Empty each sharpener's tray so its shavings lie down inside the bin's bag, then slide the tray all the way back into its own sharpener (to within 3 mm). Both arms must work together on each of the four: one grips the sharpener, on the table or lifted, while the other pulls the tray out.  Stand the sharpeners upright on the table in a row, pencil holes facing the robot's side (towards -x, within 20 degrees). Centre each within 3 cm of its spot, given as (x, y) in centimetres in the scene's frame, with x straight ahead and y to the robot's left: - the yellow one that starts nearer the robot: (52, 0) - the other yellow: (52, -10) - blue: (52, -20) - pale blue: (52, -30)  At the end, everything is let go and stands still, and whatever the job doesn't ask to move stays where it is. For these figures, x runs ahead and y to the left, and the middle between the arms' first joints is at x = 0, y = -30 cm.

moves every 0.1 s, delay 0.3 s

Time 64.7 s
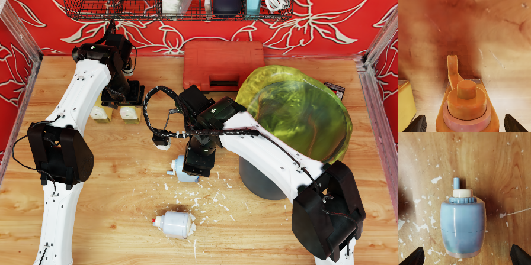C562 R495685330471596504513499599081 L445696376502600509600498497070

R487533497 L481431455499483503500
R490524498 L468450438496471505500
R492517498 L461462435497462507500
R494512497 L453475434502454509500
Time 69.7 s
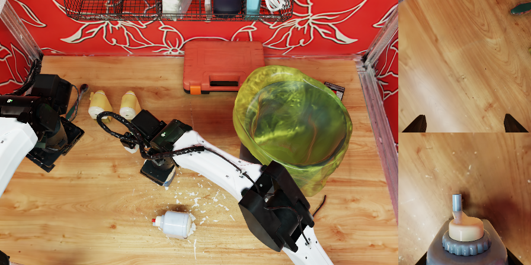C562 R470698327473596510544503590061 L414670329472595516552502585070

hold
hold
hold
hold
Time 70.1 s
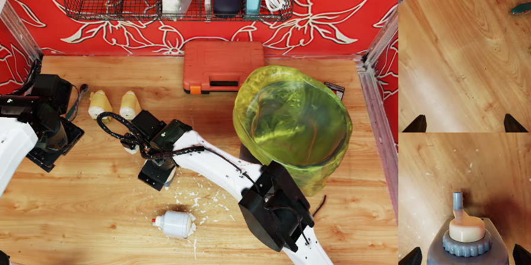C562 R470698327474596509543503590086 L414670329472595516552502585070

hold
R501493500 L502500500500500500523
R503486499 L505500500499500500523
R506473498 L509500500499500500512
R510460497 L512500500498499499500
R514442496 L517498501
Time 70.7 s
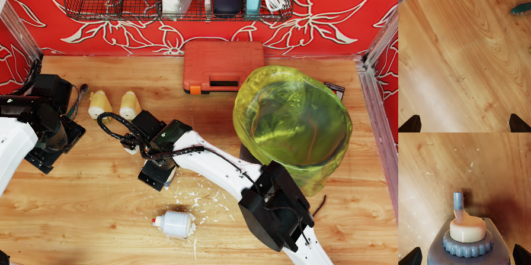C562 R470698327474596509543503590086 L414670329472595515552502585092

R514426498503500503500 L519497501499499499500
R516416497504502505500 L521498499
R519417495504503506500 L523499499498498498500
R524422490504505506500 L524499498498498498500
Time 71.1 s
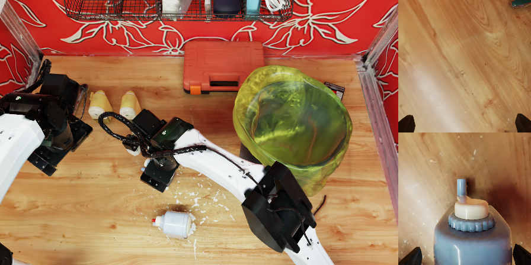C562 R474691325476597507542504591086 L418671329472595513553503585092

R525426489504507507500 L526499499498498498500
R525426488505509509500 L528500497497498498500
R526426489505511511500 L529500497497497498500
R527427488506513514500 L530500496497496498500
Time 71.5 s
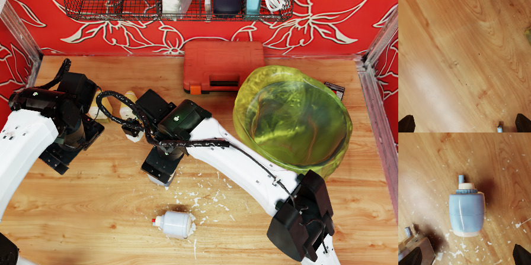C562 R478670323471595512544502590086 L425671329473595512553505584092

R529430488506514515500 L531500495497496499500
R529434487506515516500 L531500494498496499500
R527435489507515518500 L531501494498496499500
R527438489508515520500 L531501493498496499500
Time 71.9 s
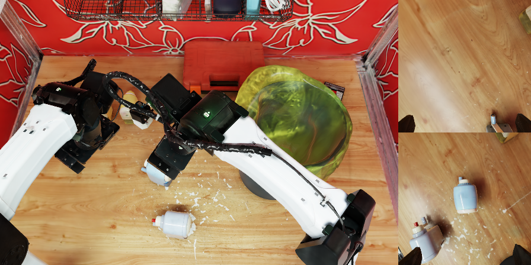C562 R485650320462590521551502586086 L434672329473596509553507584092

R526438491510515522500 L531501494498495499500
R526438493511515524500 L531501494499495499500
R525437495513515525500 L530502493499495500500
R526439496514514525500 L530502492499495500500
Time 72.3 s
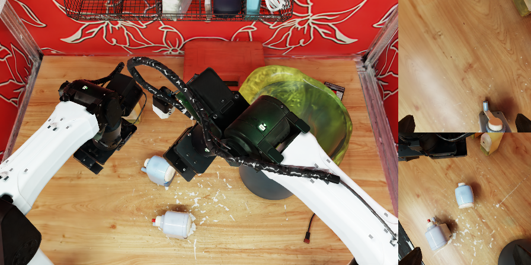C562 R494633315452582532561505579086 L444672329472596508552508585092

R526442497514514525500 L529502492499495500500
R527446499515513525500 L528502493500495500500
R528448500516513524500 L527503493500495500500
R528452501518513522500 L526503493500495500500
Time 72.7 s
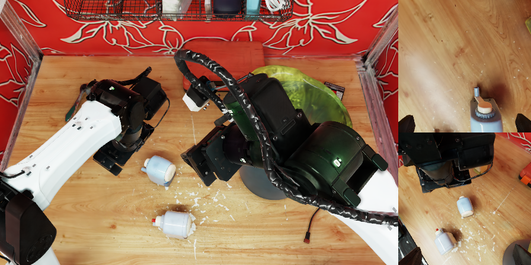C562 R502619310440566546567511573086 L454673328472596509551507586092

R529454502519512521500 L525504493500495500500
R530460504520512518500 L522504493500495500500
R532464506520513516500 L521504493501495500500
R531472508521513511500 L519505493501495500500
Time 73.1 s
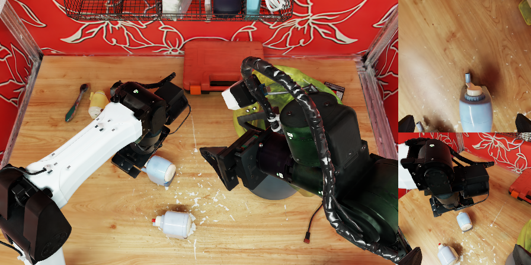C562 R511610308435548559572514569086 L463675327472595510549505587092

R532478510522513507500 L518506494501496500500
R533490513523513501500 L515507495501496500500
R534497515523513495500 L514507497501496500500
R535509517523513487500 L511508498501497499500
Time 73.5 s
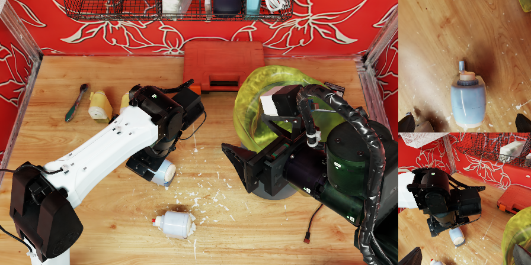C562 R520607308438533571577510563086 L470677326472595511546503589092

R535518520522513480500 L510508500501497499500
R533528522519511473500 L505510500
R532534523517510469500 L502512499
R523516517514507478500 L500511498
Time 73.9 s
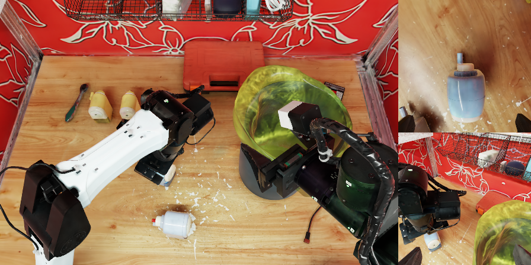C562 R529617312449530581583490556086 L473679326472595512544502590092

R515497510512505488500 L499509497
R509478505512504497500 L499506497
R507476504511504501500 L499505497
R506478503509504502500 L499505496
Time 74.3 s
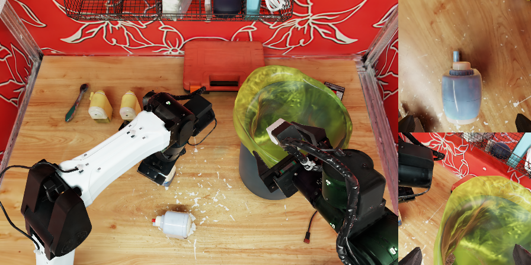C562 R535632317462538584578465551086 L474681326473595512543501590092

R506480502508503503500 L498505496
R505483501506503503500 L498504496
R503488501504502502500 L499503497
R502494501 L500502498
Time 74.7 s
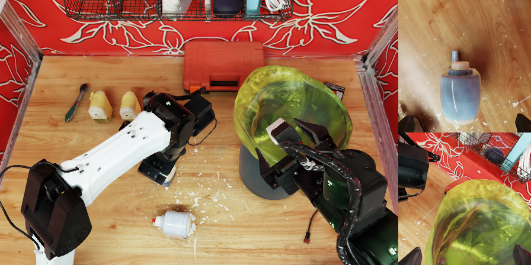C562 R536628318464533587579461548086 L474681326473595512543501590092

R501497501 L500501498
L500501498
hold
hold
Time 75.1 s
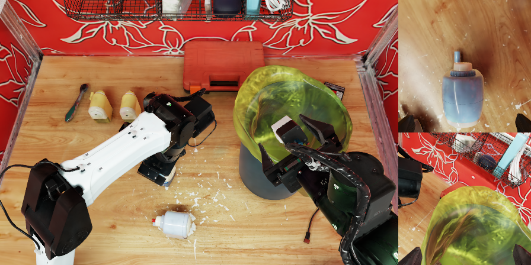C562 R537626318465529589580460545086 L474682326472595512543502590092

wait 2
L499510499500502500500
L498520499
L496528502
L497529508503502498500
L498526512504502497500
L498523513504502497500
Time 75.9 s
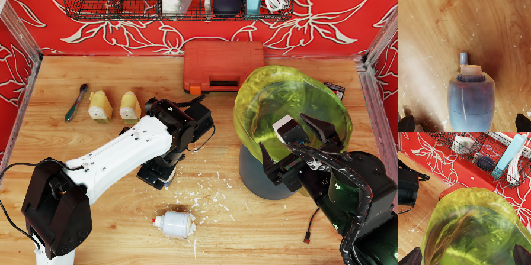C562 R537625318465529589580460544086 L471688324469595508542506590092

L499516514504502497500
L498512513504501497500
L499506511503501498500
L499502509
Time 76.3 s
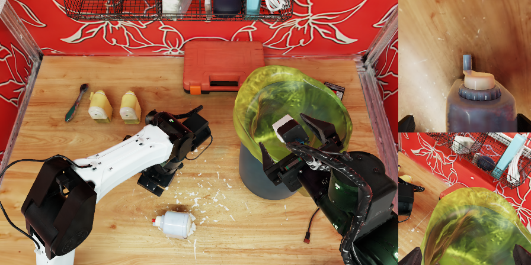C562 R537625318465529589580460544086 L471696324470595509544505590092

L499500509
L498499508
L498499507
L497499506
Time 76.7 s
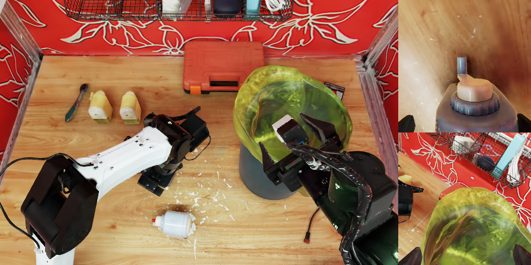C562 R537625318465529589580460544086 L471698325472595511545503589092

L498499506
L499499504
L500499503
hold
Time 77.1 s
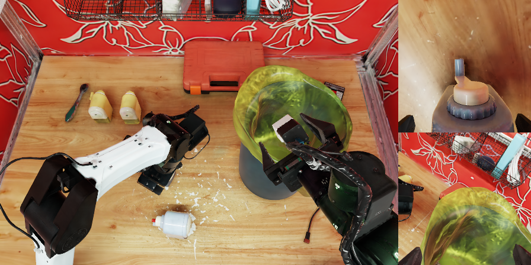C562 R537625318465529589580460545086 L470698326472595511545502589092

hold
hold
hold
hold
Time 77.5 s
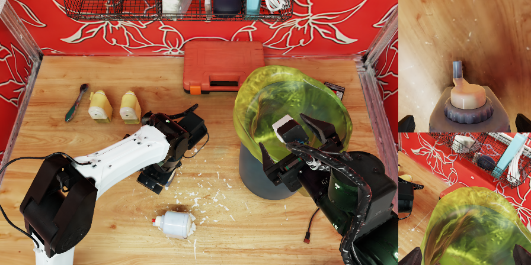C562 R538626318465529589580460545086 L470698326472595511545502589092

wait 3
L500499501501500500460
L500499500500500500460
L500500500500500500460
L500500499500500500460
L500500499500500500460
L500500499500500500460
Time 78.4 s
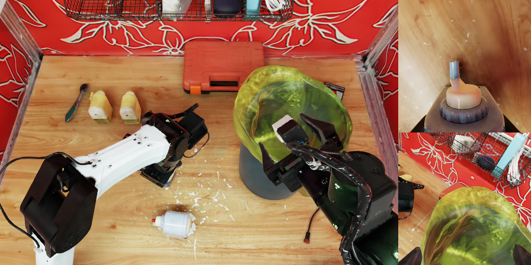C562 R538626318465529589580460545086 L470698327472595512545502589058

R491481492499497511500 L500496499
R482462484498494523500 L500492499
R474453479496491529500 L500481499
R468456478493489529500 L500470499
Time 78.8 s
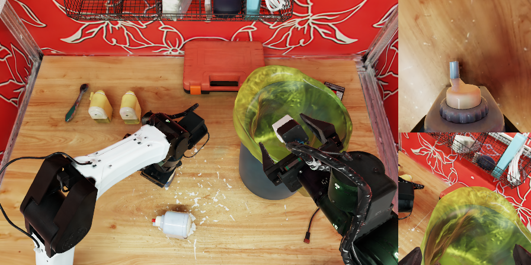C562 R537625318465529589580461545086 L470698327472595512545502589058

R466473482489489523500 L497453500498500490490
R465484486487489518500 L492440499495500481490
R464496490487489512500 L487425499495502467490
R465503492487490507500 L487412499497505457490
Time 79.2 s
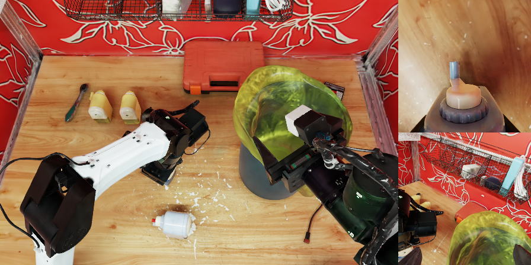C562 R530607312450517585583483552086 L471694328474596512545501589058

R465508494488491503500 L492410497502511452490
R465510495490491500500 L499413495506516450490
R466512497492492497500 L506426493510519455490
R466516499493493494500 L510434493512519459490
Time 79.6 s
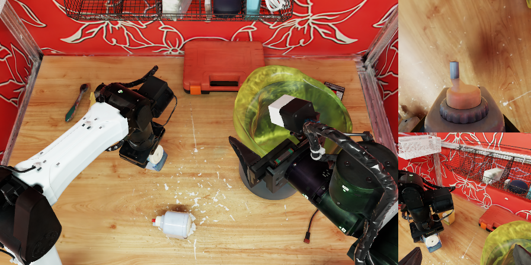C562 R518607311440522577578496562086 L463672332506599509540489591058

R465521501494493490500 L516452494511516470490
R466524502496494488500 L518465493509513480490
R468527503498494486500 L518475494507509486490
R469529505499494485500 L515478495506506490490
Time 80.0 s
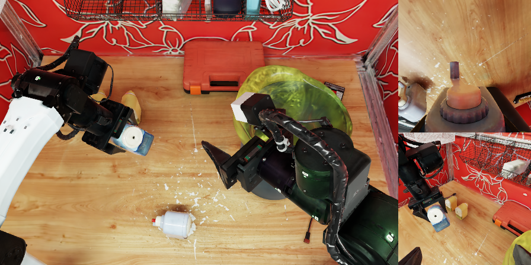C562 R507610311435531570572497569086 L458656332540591512541470586058

R471530506501495483500 L513479496506505491490
R471530507502495483500 L512480497506504492490
R472531507504494482500 L510481498506503493490
R474532508504494482500 L508486499505502495490
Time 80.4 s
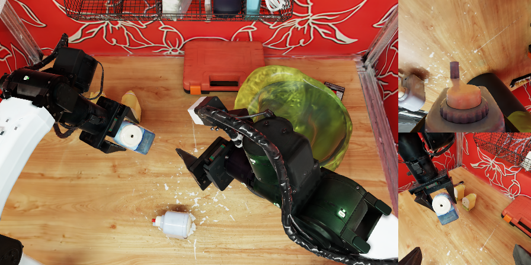C562 R496619314436543563566489574086 L460655331546588511544467584058

R475531508505494483500 L506491501503501497490
R476530508505494483500 L504497503
R477529507506494484500 L502500504
R478527507506495485500 L500501504
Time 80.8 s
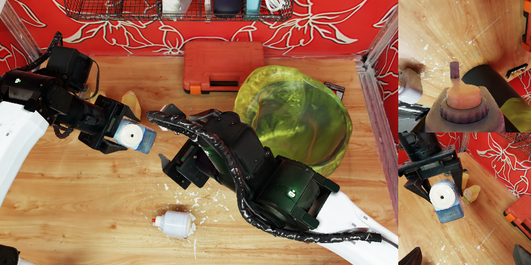C562 R487629317440553560558477578086 L462650330551585513543461581058

R481525506506495487500 L500503503
R482523507506496489500 L500503502
R485518506505496491500 L500504501
R485514506505497493500 L499504501
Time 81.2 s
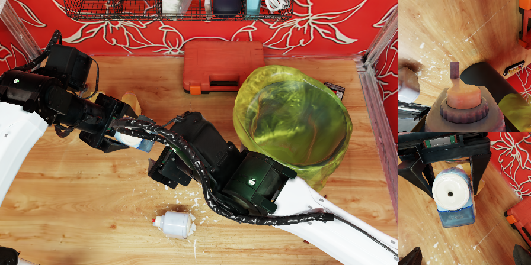C562 R480639319445560558549467581086 L463649330552584515543459580058

R488508505504498496500 L499504501
R490504504504499498500 L499504501
R493502502 L499503501
R494500501 L499502501
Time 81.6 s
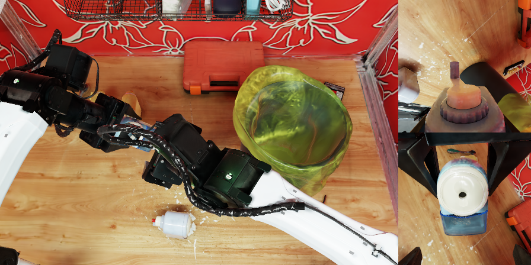C562 R477645321448563557543461582086 L463649330552584515543459580058

R495500500
R495501500
R495501500
R495501500
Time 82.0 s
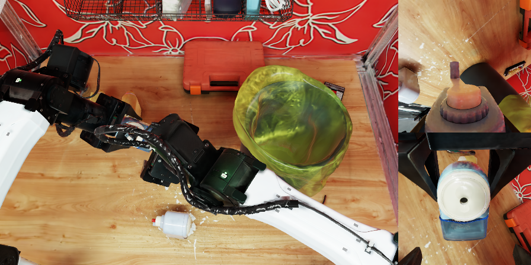C562 R476645322448563558542460581086 L463650331552584514543460581058

R496501499
R497501499
hold
hold
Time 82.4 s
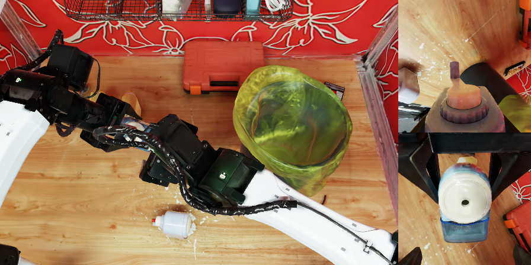C562 R475645322448562559542459581086 L463650331552584514543460581058

hold
hold
hold
R500504503498499502500
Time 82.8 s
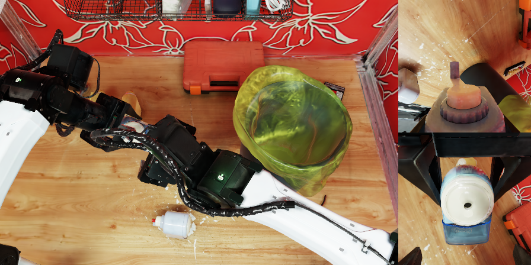C562 R475645322448562559542458580086 L463650331552584514544460581058

R501508505496498503500
R497512508496498503500
R495517510497498502500
R494519509497499500500
R494518507497499500500
R497514505
R499509504
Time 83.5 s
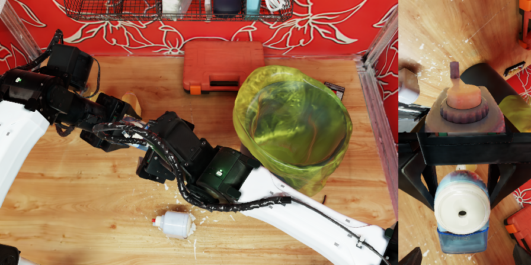C562 R473647325446560558543460581086 L463650331552584514544460581058

R501506503
R501505502
R502506501
R502506501
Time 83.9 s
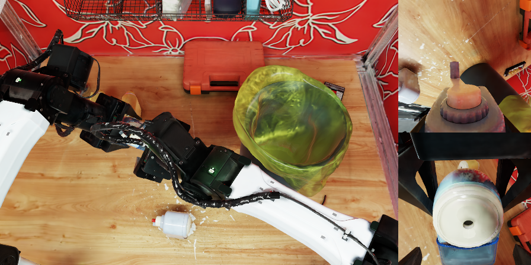C562 R471649326446561558543460581086 L463650331552585514544460581058

R502506501
R502506500
R501506499
R501505499
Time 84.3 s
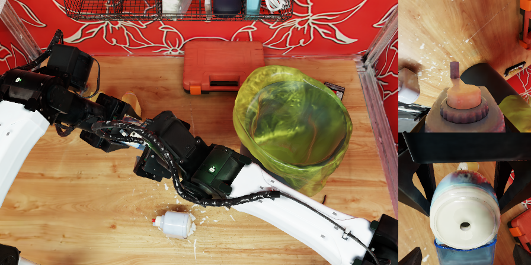C562 R471649326445561557543461582086 L463650331552585514544460581058

R501503499
hold
hold
hold
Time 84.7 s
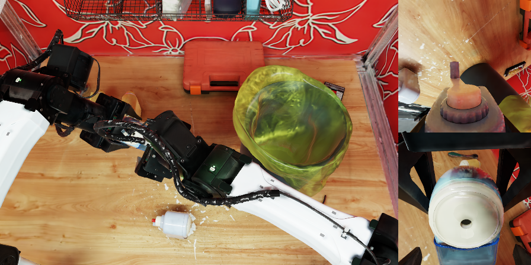C562 R471650326445562557542462582086 L463650331552585514544460581058

hold
R500499500500500500460
R500499500500500500460
R500499500500500500460
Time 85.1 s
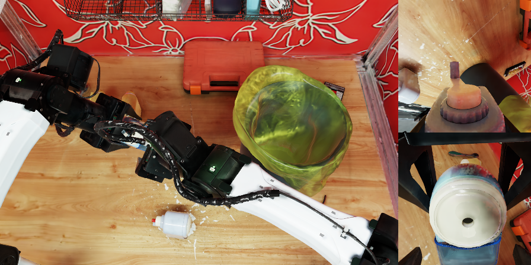C562 R472651326445562556542462582086 L463650331552585514544460581058

R500499499500500500460
R500499499500500500460
R500499499500500500460
R501498498
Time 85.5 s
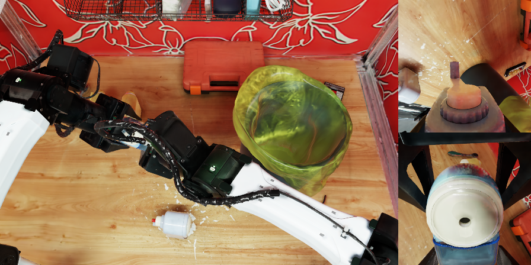C562 R472651326445562557542462582053 L463650330551585514543461581058

R502497497
R506494494
R510491491
R516486487
R521481483
R524477479
R525476477
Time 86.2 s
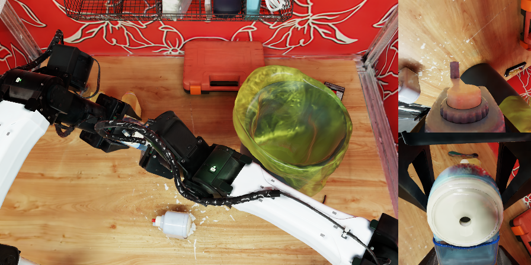C562 R472650325445562556542462582053 L463650330551585513543461581058

R527471473 L497501502
R529466470 L493502504
R541454473504502500490 L488504507503497504490
R552442477507504500490 L484506511504496506490
